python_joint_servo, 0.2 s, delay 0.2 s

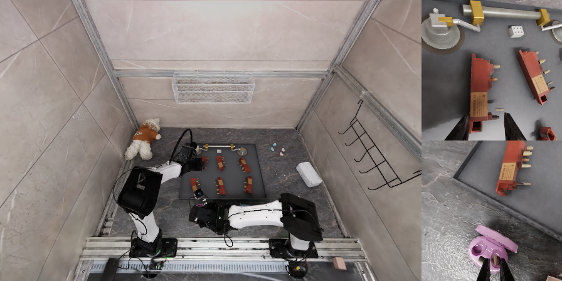R joints 81 106 64 -21 27 44, 149 95 69, 52 32 -79, 50 -87 -2, 11. L joints -20 102 55 -3 12 -17, 405 120 67, 52 -42 -75, -23 -91 35, 36. Camera -121 62 902, 64 0 -77, 0 -100 1
right.servo_j([1.412, 1.848, 1.122, -0.372, 0.472, 0.763])
right.gripper.move(0.011)
left.servo_j([-0.343, 1.785, 0.966, -0.048, 0.212, -0.300])
left.gripper.move(0.036)

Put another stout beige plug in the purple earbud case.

right.servo_j([0.907, 1.773, 1.175, -0.529, -0.117, 0.589])
right.gripper.move(0.031)
left.servo_j([-0.314, 1.578, 0.823, -0.033, 0.415, 0.049])
left.gripper.move(0.031)
